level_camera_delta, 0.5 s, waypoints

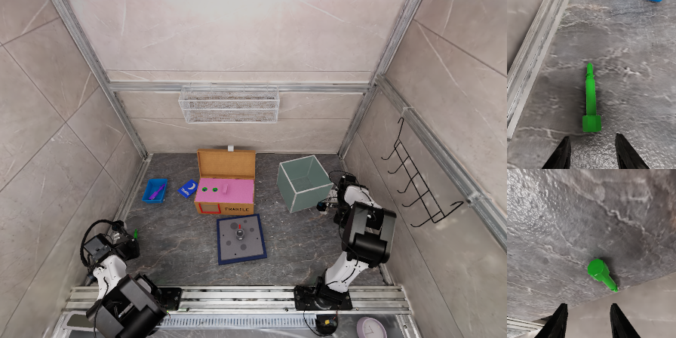R 405 840 408, 31 95 -6, 50 -11 86, 40. L -487 854 310, -19 79 58, 95 0 31, 40. Camera 905, 1 76 65, 100 -1 0

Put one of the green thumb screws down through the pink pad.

R497496512487449497501 L500500500500500500500
